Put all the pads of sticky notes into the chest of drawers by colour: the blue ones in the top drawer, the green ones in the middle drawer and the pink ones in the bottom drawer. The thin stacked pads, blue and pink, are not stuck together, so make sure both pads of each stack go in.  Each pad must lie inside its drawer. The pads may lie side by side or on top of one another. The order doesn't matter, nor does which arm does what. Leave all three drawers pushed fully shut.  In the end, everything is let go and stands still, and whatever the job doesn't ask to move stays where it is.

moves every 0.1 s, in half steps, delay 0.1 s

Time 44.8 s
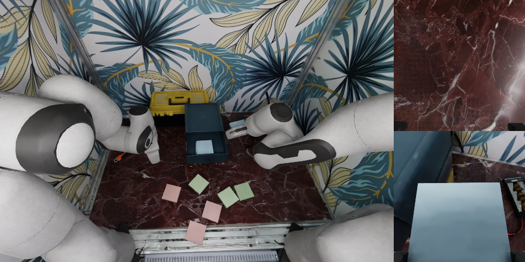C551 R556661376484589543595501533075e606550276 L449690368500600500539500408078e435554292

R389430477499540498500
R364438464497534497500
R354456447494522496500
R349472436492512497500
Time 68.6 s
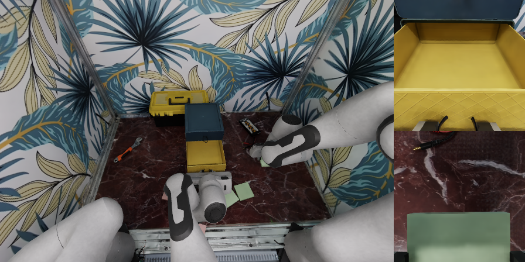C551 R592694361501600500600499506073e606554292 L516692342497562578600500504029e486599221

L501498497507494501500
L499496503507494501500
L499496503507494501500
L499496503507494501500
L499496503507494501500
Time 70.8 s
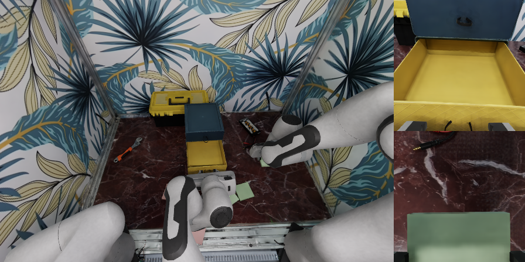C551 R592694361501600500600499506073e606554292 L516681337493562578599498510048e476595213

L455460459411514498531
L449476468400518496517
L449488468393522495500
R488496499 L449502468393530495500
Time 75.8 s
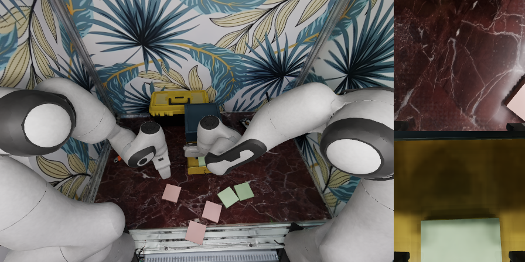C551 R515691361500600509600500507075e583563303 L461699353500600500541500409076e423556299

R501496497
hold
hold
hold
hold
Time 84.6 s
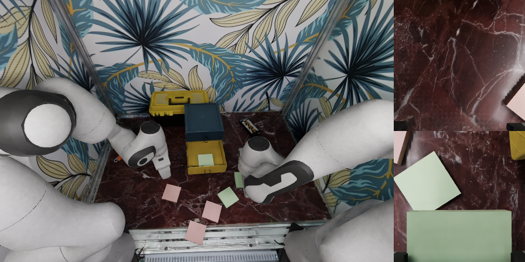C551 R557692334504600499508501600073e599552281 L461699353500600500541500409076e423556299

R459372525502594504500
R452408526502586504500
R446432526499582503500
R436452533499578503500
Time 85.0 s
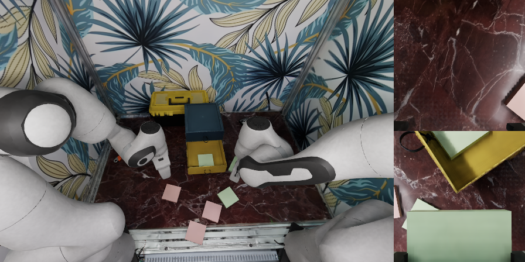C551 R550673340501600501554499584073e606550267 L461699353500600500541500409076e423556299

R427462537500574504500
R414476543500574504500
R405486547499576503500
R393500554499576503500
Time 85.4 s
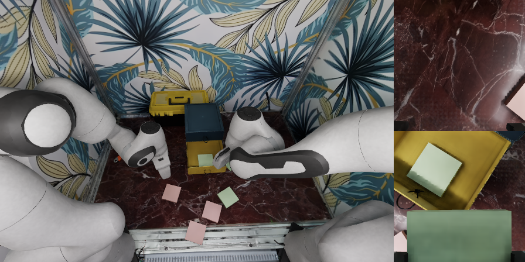C551 R538666345497600505582499557073e604550269 L461699353500600500541500409076e423556299

R383510563501576502500
R392530561502568499500
R402546559502558499500
R427564548500540500500
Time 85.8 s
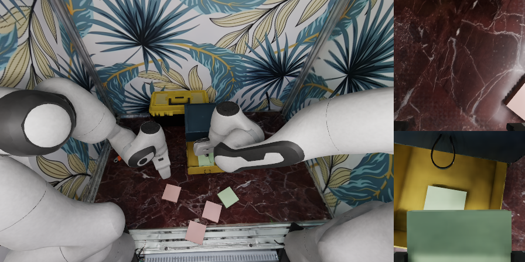C551 R523667353498600508597500523073e596552280 L461699353500600500541500409076e423556299

R447574539500528500500
R466568526500516500500
R480558520500508500500
R488548516
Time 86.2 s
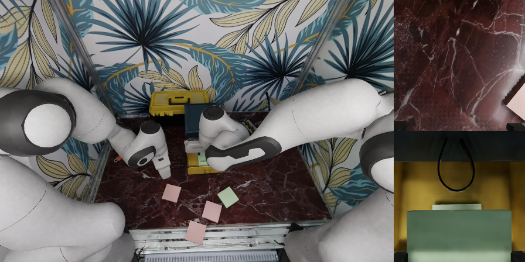C551 R516677357499600508600500508073e590557293 L461699353500600500541500409076e423556299

R493540514
R495538513
R494538511
R494540511
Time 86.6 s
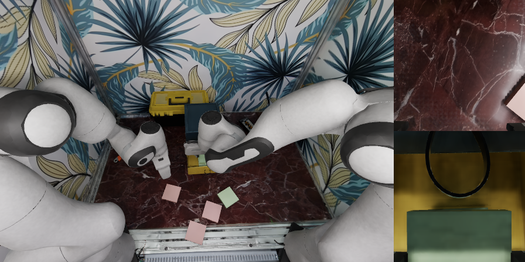C551 R515684359499600508600500507073e587560298 L461699353500600500541500409076e423556299

R494542511
R494538511
R494534511
R494522511
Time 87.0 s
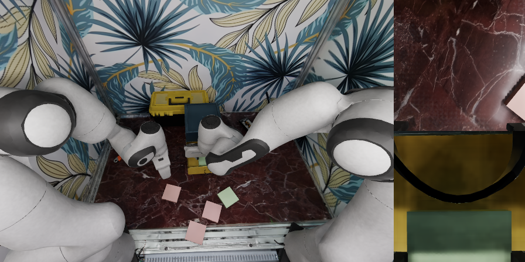C551 R515690359499600508600500507073e584562302 L461699353500600500541500409076e423556299

R495510509
R495500509502498499514
R494494507502498499505
R496492506
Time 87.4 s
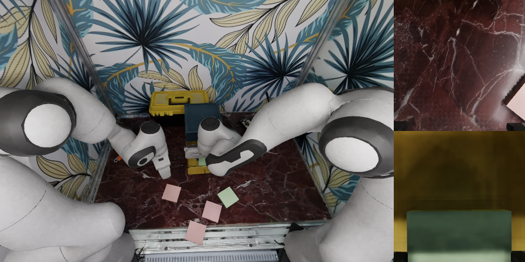C551 R515693360499600508600500507074e583564304 L461699353500600500541500409076e423556299

R498492505
R500488504
R501484502
R503486501
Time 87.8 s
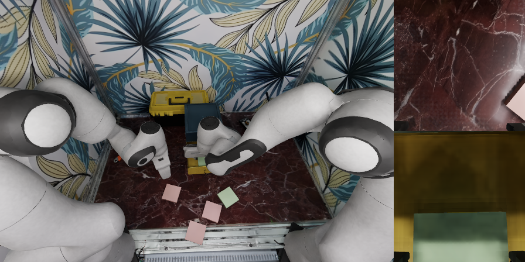C551 R514692361499600509600501507076e583564304 L461699353500600500541500409076e423556299

R505488498
R506490495
R506492495
R506492495
R506492495
R506490495
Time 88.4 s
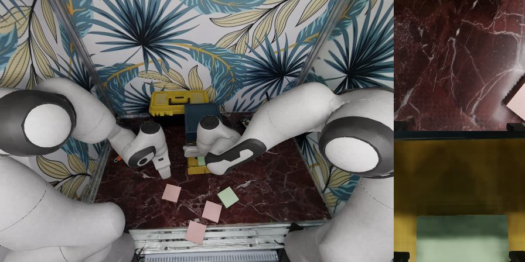C551 R514692361499600509600500507076e583564304 L461699353500600500541500409076e423556299

R505490496
R503492497
R502496495
R502500495
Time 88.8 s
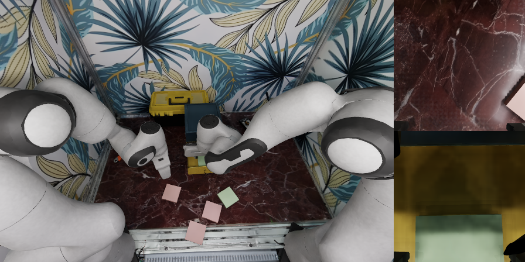C551 R514690361500600509600499507076e584563303 L461699353500600500541500409076e423556299

R502502495
R503504497
hold
hold
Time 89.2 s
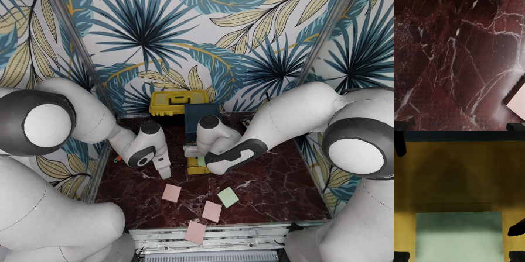C551 R514690360500600509600499507076e584563303 L461699353500600500541500409076e423556299

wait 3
R500486500
R501474497
R501442493
R502418486
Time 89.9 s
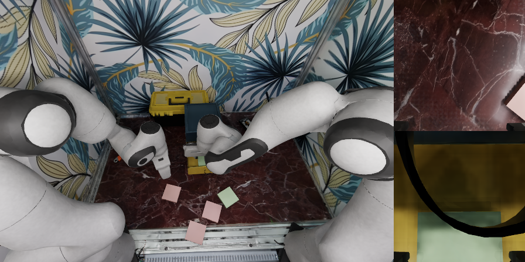C551 R514689360499600508600500508076e585562302 L461699353500600500541500409076e423556299

R507400477500502500489
R513392470500502500489
R530414449
R547438433499502498506
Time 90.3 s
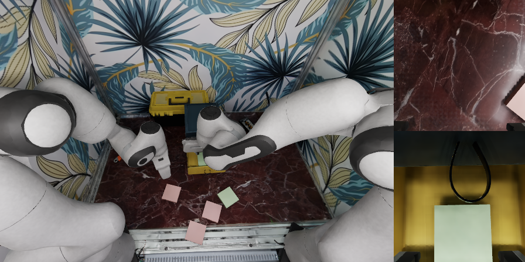C551 R514676358498600508600501507062e589557293 L461699353500600500541500409076e423556299

R571480403497500497500
R589508380494496496500
R602550369494482496513
R604576369496468500513
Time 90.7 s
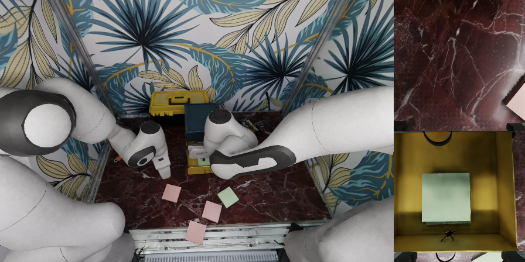C551 R522672345500600505600500508067e595553282 L461699353500600500541500409076e423556299

R595610383496450502507
R586632398496438500500
R565638425496440500500
R545640445496446500500
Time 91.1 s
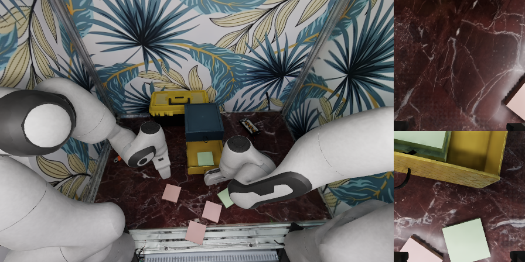C551 R538688327501600502595499532077e596552278 L461699353500600500541500409076e423556299

R521630469495460502500
R503624483493474503500
R491602495495490502500
R485582500
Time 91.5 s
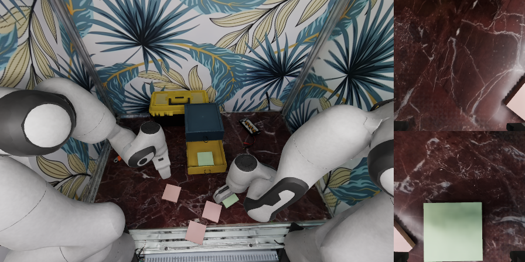C551 R545704321500600501585499552077e590556290 L461699353500600500541500409076e423556299

R480554504
R479534507
R482520508
R484514509
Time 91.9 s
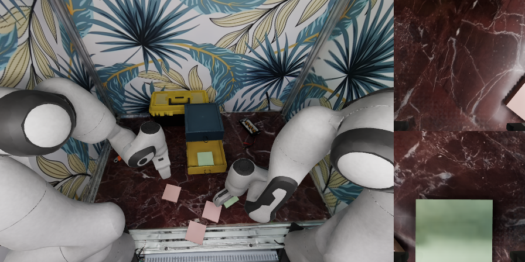C551 R544711320500600500585500553077e583560297 L461699353500600500541500409076e423556299

R486512508
R489514505
R493512503
R496508502
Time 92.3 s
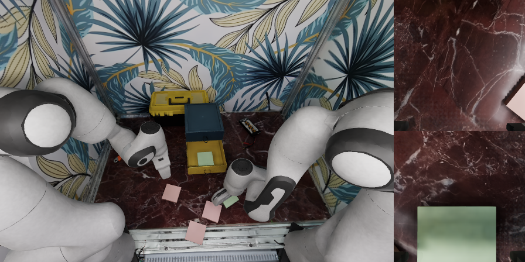C551 R543712321500600500585500553077e582561298 L461699353500600500541500409076e423556299

R498504501
hold
hold
R502496499
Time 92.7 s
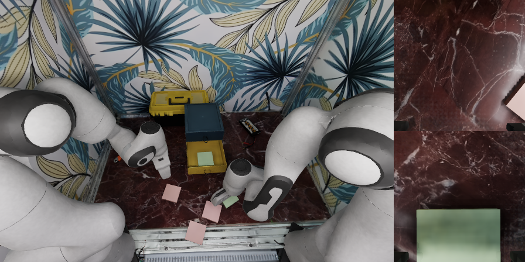C551 R542713321500600500585500552077e580562299 L461699353500600500541500409076e423556299

R502496499
R502496499
R502496499
R502496499
R502496499
R502496499
R501500497
R501506497500502500500
R501510497
R501514497
R500516496
R500518496
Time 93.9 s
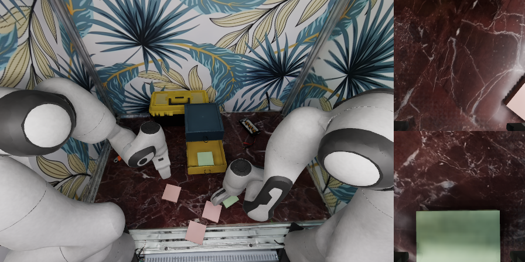C551 R542713321500600501586500552077e580563299 L461699353500600500541500409076e423556299

R500518496
R501514497
R499512498
R499512498
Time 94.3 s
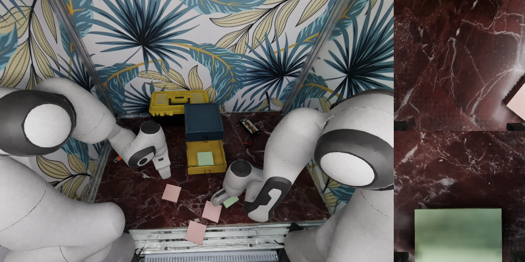C551 R542714321500600500586500552077e579563299 L461699353500600500541500409076e423556299

R499510498
R500510500
R498510501
R497508503
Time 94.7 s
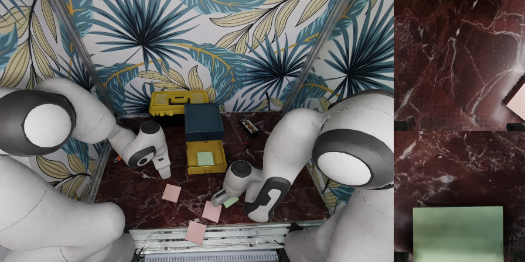C551 R543715321500600500586500552077e578564299 L461699353500600500541500409076e423556299

R496508502
R496508502
R498506501
R498506501
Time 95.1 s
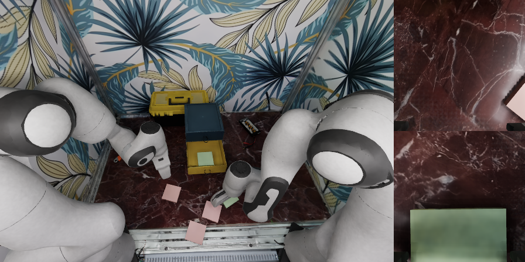C551 R542716321500600500586500551077e577565300 L461699353500600500541500409076e423556299

R498506501
R498508501
R500506500
R500504500
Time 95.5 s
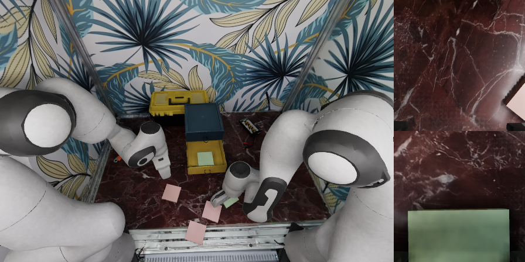C551 R542717321500600500586500551077e576566301 L461699353500600500541500409076e423556299

hold
hold
R499498503500500500492
R498498501500500500492
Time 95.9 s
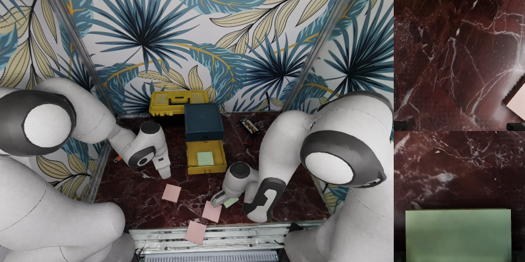C551 R542718321500600500586500551075e575566301 L461699353500600500541500409076e423556299

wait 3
R500488500500500500506
R500480500
R500460500
R500442500
R501416502502504499500
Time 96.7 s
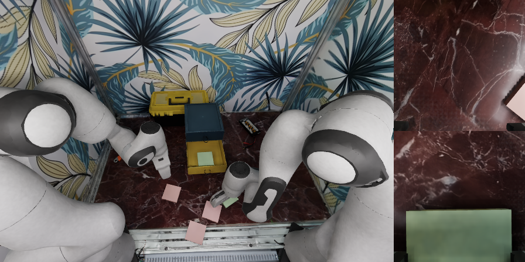C551 R541717321499600500586501551073e577565301 L461699353500600500541500409076e423556299

R503398501502508499500
R499374498504518498500
R496356495506526499500
R484338503510538498500
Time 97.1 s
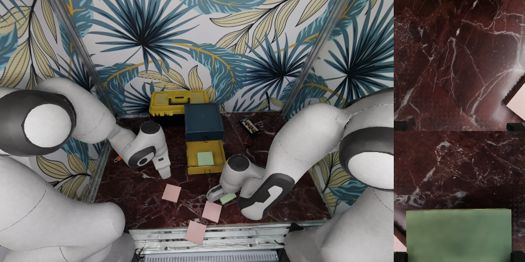C551 R537705322498600499590503544073e587558294 L461699353500600500541500409076e423556299

R475324509513548499500
R471342528513546499500
R467364543513544499500
R464400557507536497500
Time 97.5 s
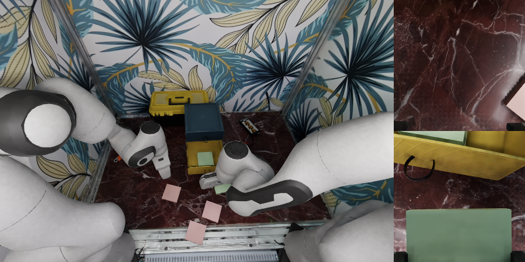C551 R530682325497600506597501524073e597551274 L461699353500600500541500409076e423556299

R463430569501528497500
R459456586498520496500
R456474598498514496500
R454494608497508497500
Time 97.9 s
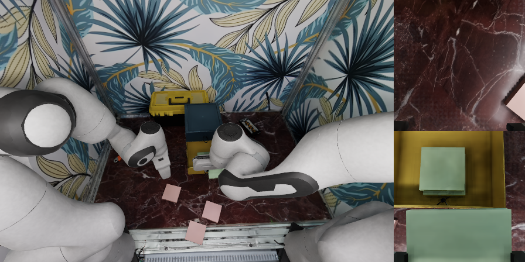C551 R524669336498599511600501510073e599551271 L461699353500600500541500409076e423556299

R449508612494504496500
R456532603492502497500
R460552592492502497500
R471564563494500496500
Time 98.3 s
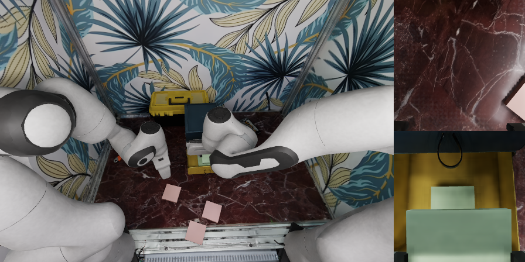C551 R518669352498599511600501507073e594553283 L461699353500600500541500409076e423556299

R479568542494500496500
R485558524
R489548514
R491540509
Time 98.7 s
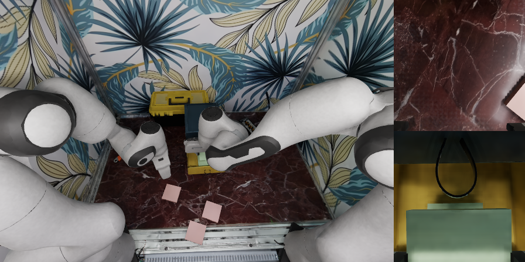C551 R516678358500600509600499507073e590558296 L461699353500600500541500409076e423556299

R492536508
R492536508
R492538508
R494536507
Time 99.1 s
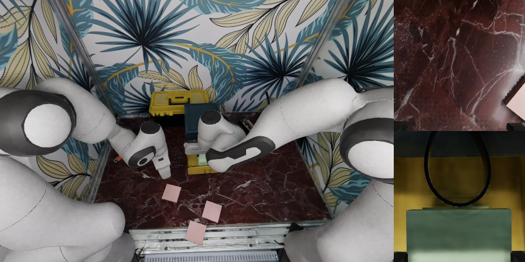C551 R515684360500600508600499507073e588560300 L461699353500600500541500409076e423556299

R494534507
R494522505
R493512503
R493502503501500502514
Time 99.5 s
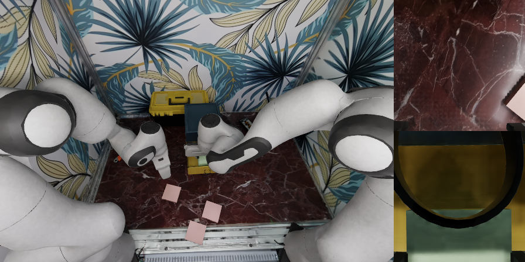C551 R515689360500600508600499507073e586562303 L461699353500600500541500409076e423556299

R495498502501500502505
R496496502
R497494499
R497490499
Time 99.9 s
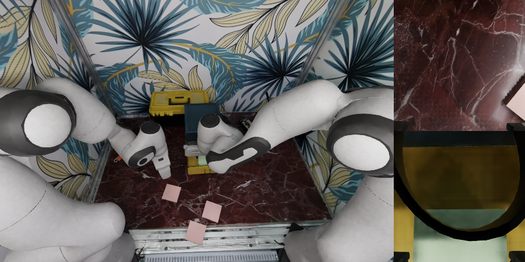C551 R515689361500600508600500507076e586563304 L461699353500600500541500409076e423556299

R499486498
R501486497
R503488497
R503490497
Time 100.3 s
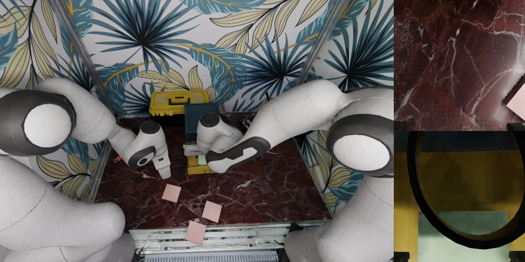C551 R514689361499600509600500507076e586563304 L461699353500600500541500409076e423556299

R504490494
R504490494
R504490494
R504492494
R506494493
R506498493
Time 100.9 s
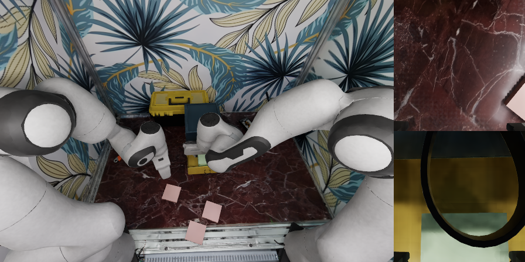C551 R514688361499600509600501506076e586562303 L461699353500600500541500409076e423556299

R506500493
R505500496
hold
hold
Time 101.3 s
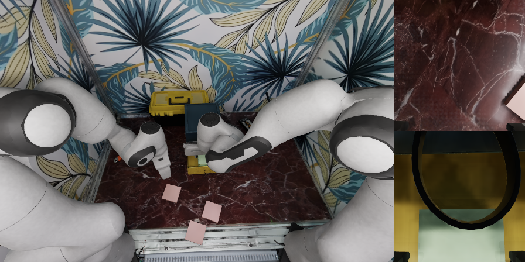C551 R515687361499600508600500506076e586562303 L461699353500600500541500409076e423556299

hold
hold
R499490498
R500478496
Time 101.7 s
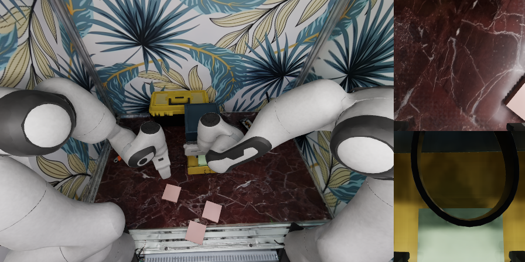C551 R515687360499600508600500507076e586562302 L461699353500600500541500409076e423556299

R500448491
R502424486
R512406484502494499489 L513498494500500500475
R525400482502488499489 L524496489500500500475
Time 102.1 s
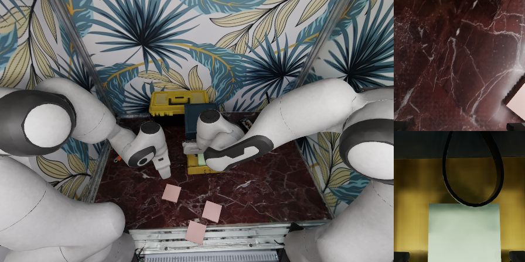C551 R514681359499600507600500507072e588559298 L461699353500600500541500409070e423556299

R547418488502476499500 L549484476501496497487
R565438493500466500506 L568474465503492497509
R591468499500450500500 L569462458505486496500
R609488504499438498500 L558456459506482495500
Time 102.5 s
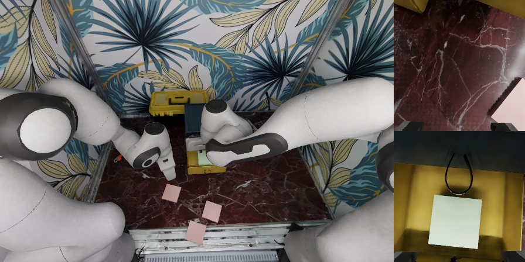C551 R519668357498600507598500521064e594554287 L469697350503600499543498410051e426555297

R621506507499428498513 L537458466507482497500
R627516509499422498513 L518464472510484498500
R631530514499418498507 L513466475511480500500
R632540516500416500500 L517466475513474499500
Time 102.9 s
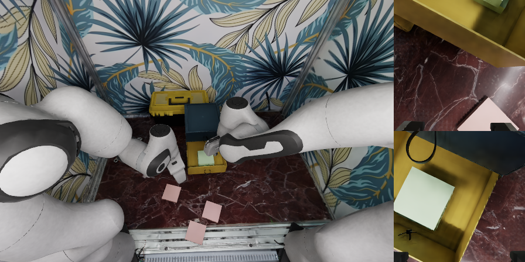C551 R536669357498600502584500555077e598552281 L478691344508600500553496415051e435552285

R637564518500414500500 L537464466516454497500
R640582519502412499500 L558462454518436496500e577510354
R635592519501422497500 L578472450521420493500e568516373
R628596517501434497500 L587482450526412490500
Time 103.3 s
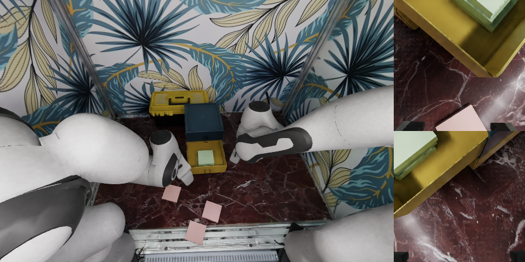C551 R558677359499600499552501585077e601551281 L483687338510599507573497432051e446551269

R609582519501454497500 L589496458533412490500
R597568521504468498500 L588508467536416488500
R570546519504482498500 L593518478549422487500
R549530517504488498500 L606524488560428487500
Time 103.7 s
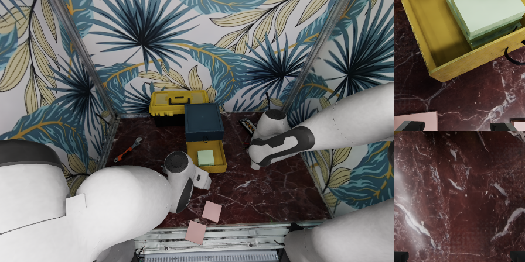C551 R575688359499600498531502595077e603552287 L496687329508596526595500469051e457557253

R525518517504492498500 L605528490568442491500
R512514517505494498500 L598532494574456498500
R505512515505496498500 L579528506571470501500
R504512514 L562522525570478504500
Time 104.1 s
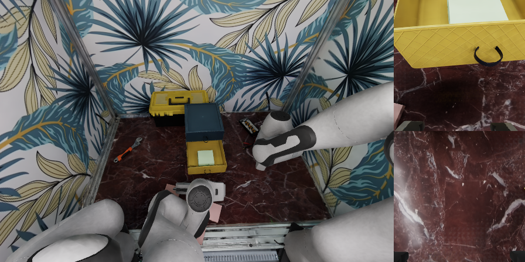C551 R579689360500600498528502596077e604553288 L509692323502587549600498498051e472574230

R504512514 L543510562562484505500
R504512514 L537504582549490502500
R503512512 L538500590530494500500
R501510508 L539500592514498498500
